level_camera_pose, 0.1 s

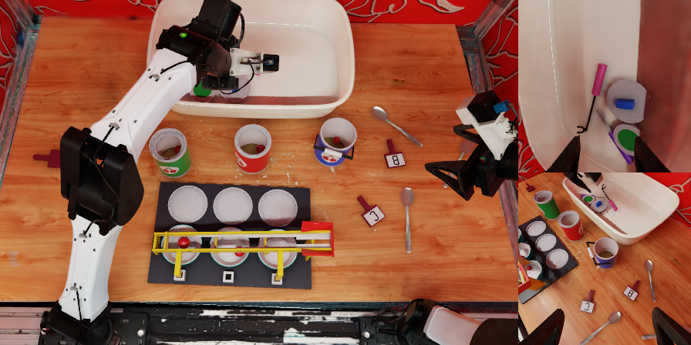R 323 597 287, -59 64 49, 65 2 76, 81. L -40 735 537, 20 85 49, 0 51 -86, 46. Camera 860, 3 93 37, 100 -3 0
R581649322441564549565502576081 L490684384520585549500551414046

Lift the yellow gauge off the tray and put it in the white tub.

R581649322441564549565502576082 L491669372522588542499544410046
